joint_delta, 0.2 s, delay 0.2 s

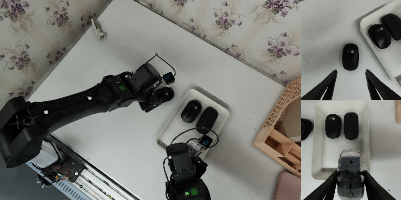R joints 46 93 59 -35 21 44, 281 -86 85, 50 0 -87, -2 -100 0, 57. L joints -22 103 68 -26 5 9, 397 132 82, 43 -26 -87, -52 -86 0, 65. Camera 201 23 809, 22 15 -96, 55 -83 0

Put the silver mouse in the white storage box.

R449565514566482450490 L496590514571504510522
